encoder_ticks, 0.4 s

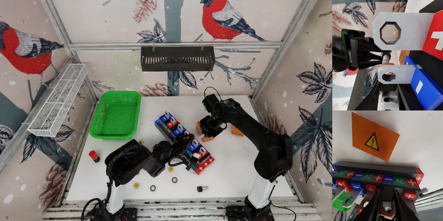R joints 24 106 96 -70 -7 76, 346 -138 144, 9 17 -98, -79 -59 -18, 26. L joints -46 113 39 75 8 91, 325 -63 138, 60 -80 -1, -1 1 -100, 31. Camera -111 72 887, 64 -1 -77, -2 -100 0
2319,3251,3136,1253,1969,2912,26,1529,3333,2490,2897,2134,3078,31

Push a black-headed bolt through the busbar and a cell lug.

2337,3241,3116,1261,1991,2935,0,1529,3333,2489,2897,2134,3078,0
